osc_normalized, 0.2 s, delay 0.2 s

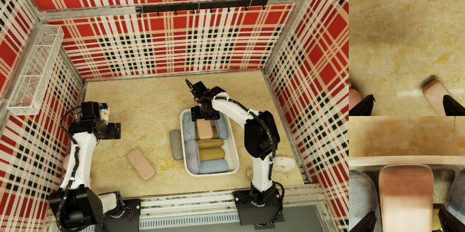R 383 -117 92, 18 -1 -98, 1 -100 1, 79. L 299 324 176, 40 -3 -92, -5 -100 1, 89. Camera -115 46 977, 51 -2 -86, -7 -100 -2

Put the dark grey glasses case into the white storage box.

[-0.114, 0.103, 0.058, -0.045, -0.031, 0.005, -0.31, 0.000, 0.000, 0.000, 0.000, 0.000, 0.000, -0.92]
